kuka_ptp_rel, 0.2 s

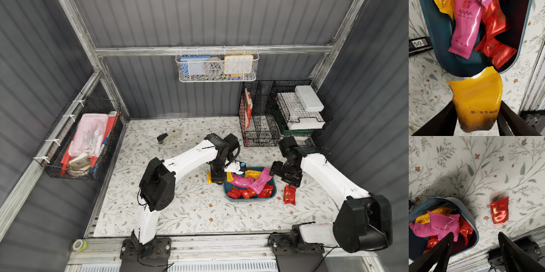R joints 6 77 56 -62 4 38, 241 -286 117, 11 -5 -99, -52 -85 -1, 73. L joints -49 118 103 -73 4 43, 259 -8 119, -4 -9 -100, -100 2 4, 55. Camera -114 52 879, 63 0 -78, -2 -100 -2

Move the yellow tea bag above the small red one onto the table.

R: PTP_REL {A1 5.42, A2 3.19, A3 2.73, A4 -0.24, A5 1.07, A6 9.76}
R: GRIP(74.4)
L: PTP_REL {A1 3.09, A2 -3.51, A3 -5.52, A4 1.74, A5 0.28, A6 3.03}
L: GRIP(14.0)
